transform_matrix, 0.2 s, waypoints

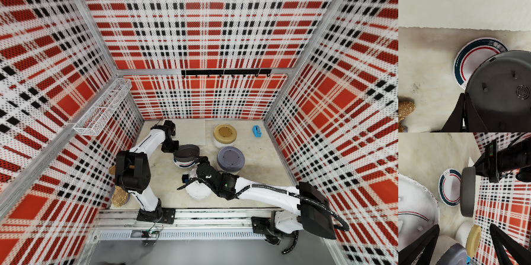R 236 98 173, 70 48 -53, 51 18 84, 86. L 343 267 105, 10 -10 -99, 7 -99 11, 4. Camera -49 62 796, 64 6 -77, 8 -100 -1
right matrix: -0.501 0.512 0.697 0.236 0.857 0.181 0.483 0.098 0.121 0.839 -0.530 0.173; gripper: 0.086
left matrix: 0.993 0.066 0.096 0.343 0.075 -0.992 -0.101 0.267 0.089 0.108 -0.990 0.105; gripper: 0.004

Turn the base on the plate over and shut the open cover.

right matrix: -0.528 0.490 0.693 0.241 0.838 0.168 0.519 0.110 0.138 0.855 -0.499 0.188; gripper: 0.088
left matrix: 0.998 -0.020 0.058 0.342 -0.009 -0.982 -0.190 0.261 0.060 0.189 -0.980 0.115; gripper: 0.000
